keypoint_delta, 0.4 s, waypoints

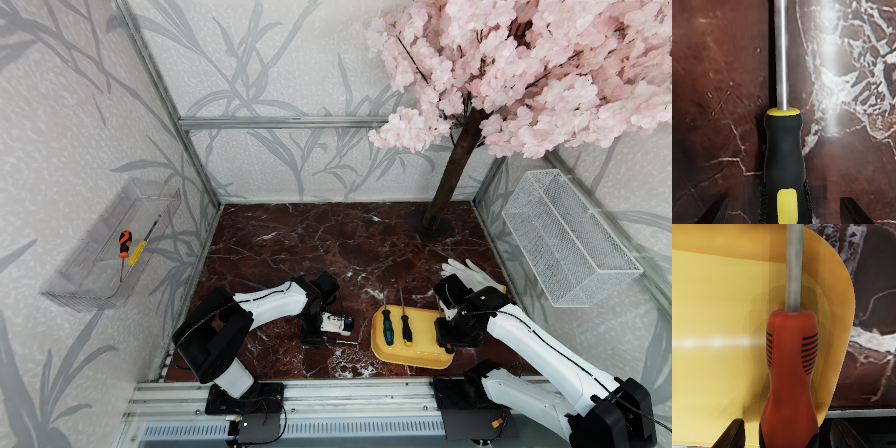R 312 799 243, 0 100 0, 100 0 -2, 48. L -53 861 276, 16 98 -15, -8 -14 -99, 60. Camera 886, 0 77 64, 100 0 0

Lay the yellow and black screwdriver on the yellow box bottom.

R500502500496500496505500496 L502500499502501506502499497
